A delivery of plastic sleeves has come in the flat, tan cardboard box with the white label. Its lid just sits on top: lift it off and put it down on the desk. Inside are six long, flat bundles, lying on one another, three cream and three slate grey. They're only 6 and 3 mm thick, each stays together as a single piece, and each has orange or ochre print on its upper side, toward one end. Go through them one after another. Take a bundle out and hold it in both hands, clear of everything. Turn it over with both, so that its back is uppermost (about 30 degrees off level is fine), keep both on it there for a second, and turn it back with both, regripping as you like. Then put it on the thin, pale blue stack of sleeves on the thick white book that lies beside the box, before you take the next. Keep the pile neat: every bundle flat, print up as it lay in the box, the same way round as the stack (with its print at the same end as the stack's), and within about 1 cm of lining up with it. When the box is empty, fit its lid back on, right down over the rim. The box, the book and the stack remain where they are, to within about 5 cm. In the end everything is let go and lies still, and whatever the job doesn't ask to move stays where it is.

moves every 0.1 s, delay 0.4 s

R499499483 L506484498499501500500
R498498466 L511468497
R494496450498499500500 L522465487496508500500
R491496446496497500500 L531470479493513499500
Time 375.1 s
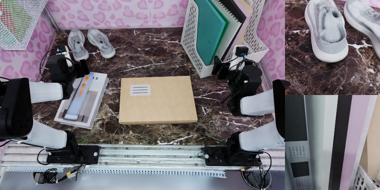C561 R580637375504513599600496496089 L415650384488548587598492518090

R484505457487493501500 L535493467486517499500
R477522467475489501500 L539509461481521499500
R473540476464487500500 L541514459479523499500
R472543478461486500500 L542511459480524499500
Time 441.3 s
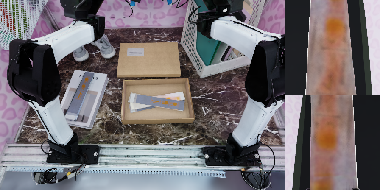C561 R518542388437428530498463407036 L488543390564428527500535594042

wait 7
R500504499498500499490 L500503499497500500490
R500508497495500499490 L500507497495500500490
R500517493488500499490 L500517493487500500490
R501523488482500500490 L500523487481500500490
R501528479475500500490 L500528479474500500490
R501533475469500500490 L501532474469500500490
R501541477464500500490 L501540475463500500490
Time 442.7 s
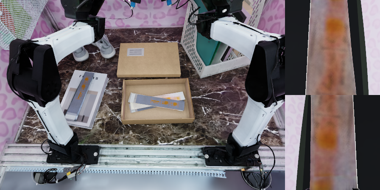C561 R518545390437430534498459409036 L487546391564429531500540592042

R501547481460500500490 L501547479460500500490
R501554485458500500490 L500553484457500500490
R501559487456500500490 L501560486455501500490
R501562487455500500490 L501563486454501500490
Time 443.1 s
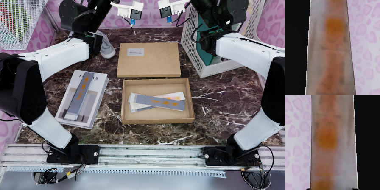C561 R518556382438443554498432426036 L487557383564443551499566575042

R500564486454500500490 L501565485453500500490
R500566485453500500490 L501567483452500500490
R500568483453500500490 L501569481452500500490
R500571481453499500490 L500571479451501500490
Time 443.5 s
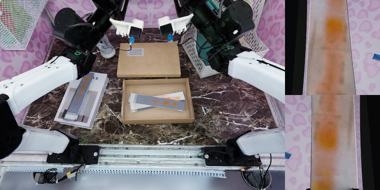C561 R517568375439465571499411454036 L487568376564464568498588548042

R501571479453499500490 L500572477451501500490
R501569477453499500490 L501569475452501500490
R501563475454499501490 L501563473453501500490
R500557473456499501490 L500558471454501499490
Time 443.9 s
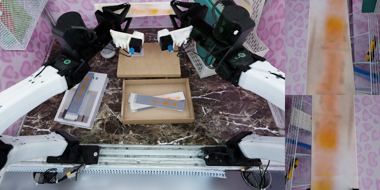C561 R517583369440497580500400496036 L487583370563496577497600507042

R500555472456499502490 L500556471455501499490
R500557472456499502490 L499558471454501499490
R500558472455499502490 L499558470453501498490
R499555471455499503490 L499555469453501497490
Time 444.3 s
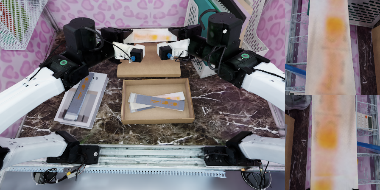C561 R517603362440536572501411546036 L487604363563536569496590457042

R498551471456499503490 L499552467454501497490
R498549470456499504490 L500550467454501497490
R499547470457500504490 L500548467454501496490
R499540473462500505490 L500540470459501496490
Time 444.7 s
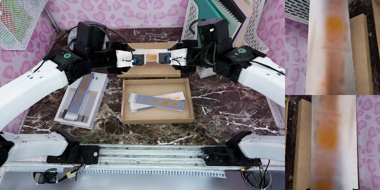C561 R518621355441564550502440580036 L487621356561564547495563422042

R498532476467500505490 L501531473465500495490
R498519482476500506490 L500518478474499495490
R497510487482500506490 L500510483480499495490
R498501492489500505490 L501501489487499495490
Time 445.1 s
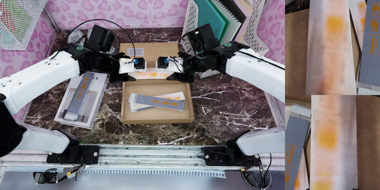C561 R517635349442578523503474597036 L487635350560578520494529405042

R498496496493500505490 L501497493492499495490
R498493499496501505490 L501494495495499495490
R498493500498501506490 L500494496496499496490
R497494501498501506490 L500494497496499496490
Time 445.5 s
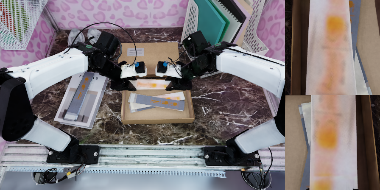C561 R517644343441581502503500600036 L486644345559581499494504400042

R497494501498501506490 L500494497496499496490
R497494501498501506490 L500494497496499496490
R498495501499501505490 L501495498497499497490
R498496502499501504490 L501496498498499497490
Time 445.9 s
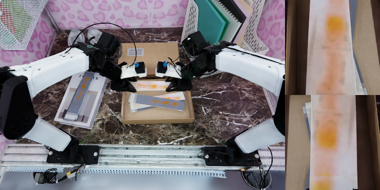C561 R517644343441581501503501600036 L486644344559581498494502400042

R499497502 L501496499
R499498502 L502497499
R499499502 L502498499
R499499502 L502498499
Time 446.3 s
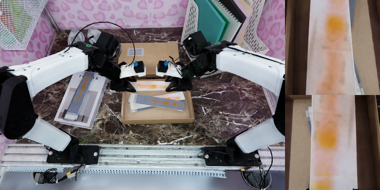C561 R517643342439579499503503600036 L486643344561579496494500400042

R499499502 L502498499
R499499502 L502498499
R499499502 L501498499
R499499502 L501498500
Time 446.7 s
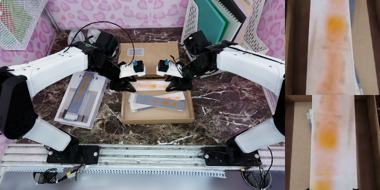C561 R517642342437578499503504600036 L486643344561579496495499400042

R499499502 L502498500
R500500503 L502499500
R500500503
R500500502
R500500502501501500540
R500500502501501499540
R501501498500499498539
R503504492498498497516 L497502503503501502490
R504504491498498497508 L497503504504502503490
R505504491498498497500 L497503503504501503490
R504504492498498497500 L497503503504501503490
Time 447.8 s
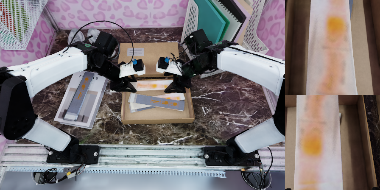C561 R516641345435576503505501600081 L487642343564577494497495400042

R503504494498498497500 L497503503503501503490
R517500497501504499500 L483502503503498502490
R530495499504510500500 L469502502502495501490
R537491500506513501500 L461502500501493501490
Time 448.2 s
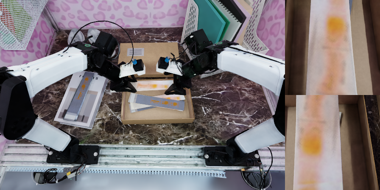C561 R516641345436577502506502600089 L487642343563577494496496400042

R540488504508515502500 L464502500500489501490
R539490505507516502500 L472503497499487500490
R538494504505516502500 L477505495498486500490
R538493504506516502500 L477504498498483500490
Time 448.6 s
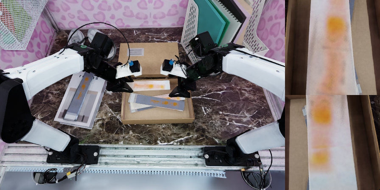C561 R524641342437577508512499599089 L479643344562578500500500400042

R539492504506516502500 L476503502499481500490
R537493503505515502500 L477503504499481500490
R523496502503509502500 L473504504499479500490
R508500501501503502500 L470505504499476500490
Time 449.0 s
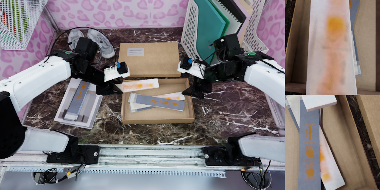C561 R535637343438575524527492596089 L472644342562578506510499401042

R499503500 L466506503499473500490
R497503500 L465505503499472500490
R497502500 L465505504499472499490
R497501500 L464505504499472499490
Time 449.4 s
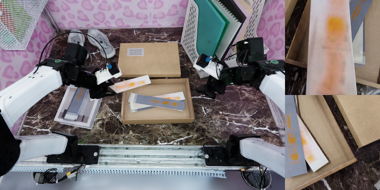C561 R547634343443573538543486589089 L464645342560578517528499404042

R497501501 L464506504499472499490
R498501501 L464505503499472500490
R499501502 L464505503499472500490
R499500502 L463505503499472500490
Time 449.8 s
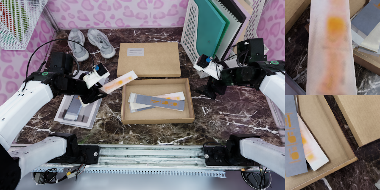C561 R547635343443573538543487589089 L453646341553578532553500415042

R500499502 L462506502499472499490
R500499502 L461506502499472499490
L461506502499472499490
L462505502500472500490
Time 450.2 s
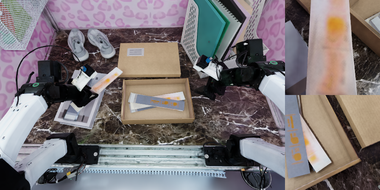C561 R546635343441572537542488590089 L441648342541579547576500435042

L467511502502476500490
L472516503503480501490
L478516504503484501490
L485513506504489501490
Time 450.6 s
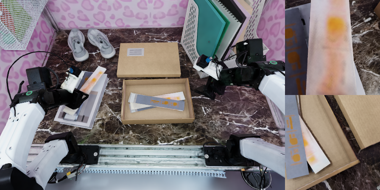C561 R546635343441572537542488590089 L430650341527579555591499458042

L489509509506493502490
L491508509506495502490
L492506509505496502490
L492504509505496501490
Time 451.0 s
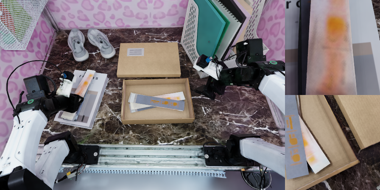C561 R546635343441572537542488590089 L424656340518579558596499472042

L493502508505496501490
L493503507502497500490
L494504506498497499490
L494503506497497499490
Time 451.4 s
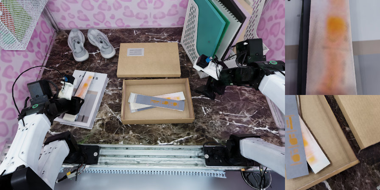C561 R546635343441572537542488590089 L424660341516578561596501473042

L495501506498497499490
L496501504
L497500502
L497500502
